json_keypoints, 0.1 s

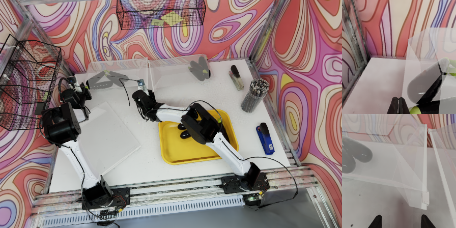R 515 124 53, 91 16 -38, 17 -98 0, 43. L 583 463 73, 97 11 -21, 11 -99 -1, 0. Camera -114 14 865, 50 -3 -86, -10 -99 -3
{"right": {"points": [405.9, 105.2, 99.6, 509.5, 155.5, 53.4, 520.5, 93.4, 53.5]}, "left": {"points": [466.5, 450.2, 97.7, 584.3, 453.2, 72.8, 582.1, 473.1, 73.0]}}

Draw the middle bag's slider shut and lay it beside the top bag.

{"right": {"points": [407.1, 104.3, 100.0, 510.2, 154.6, 52.5, 521.3, 91.9, 52.8]}, "left": {"points": [458.7, 465.3, 83.9, 575.1, 474.6, 54.3, 571.8, 494.3, 54.3]}}
